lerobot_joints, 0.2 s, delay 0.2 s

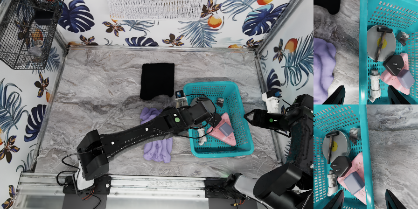R joints -35 82 65 -62 -31 -27, 278 -390 147, 43 33 -84, -1 -93 -37, 58. L joints -64 117 103 -48 -17 -69, 274 -122 144, 47 -28 -84, 9 -93 36, 61. Camera 1 -1 871, 41 2 -91, 3 -100 -1
{"right_j1.pos": -34.5, "right_j2.pos": 81.7, "right_j3.pos": 65.3, "right_j4.pos": -62.2, "right_j5.pos": -31.0, "right_j6.pos": -26.5, "right_grip.pos": 62, "left_j1.pos": -63.7, "left_j2.pos": 116.6, "left_j3.pos": 103.1, "left_j4.pos": -47.5, "left_j5.pos": -17.1, "left_j6.pos": -69.2, "left_grip.pos": 65}

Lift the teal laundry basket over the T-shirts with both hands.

{"right_j1.pos": -34.5, "right_j2.pos": 81.7, "right_j3.pos": 65.3, "right_j4.pos": -62.2, "right_j5.pos": -31.0, "right_j6.pos": -26.5, "right_grip.pos": 63, "left_j1.pos": -63.8, "left_j2.pos": 115.8, "left_j3.pos": 102.1, "left_j4.pos": -48.0, "left_j5.pos": -16.9, "left_j6.pos": -69.0, "left_grip.pos": 65}
